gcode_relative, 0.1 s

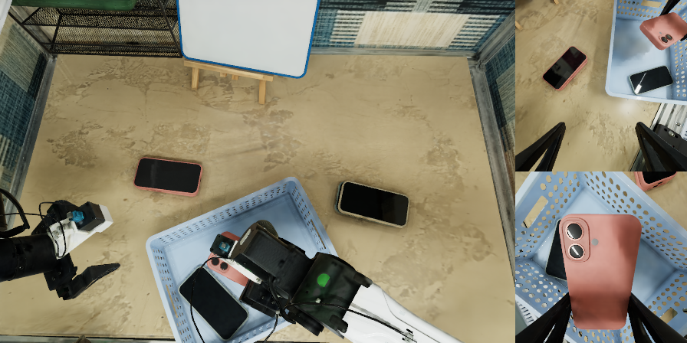R 178 -5 111, 11 32 -94, 92 -40 -3, 74. L 217 275 158, 27 -50 -82, -85 -53 4, 93. Camera 150 -4 756, 32 1 -95, 3 -100 -1

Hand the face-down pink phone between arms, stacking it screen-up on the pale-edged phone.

T1 G91 G1 X1.4 Y-2.0 Z5.6 A3.6 B-1.2 C1.1 S62.3
T2 G91 G1 X-0.5 Y-12.2 Z3.6 A-3.2 B-1.0 C-1.5 S93.5
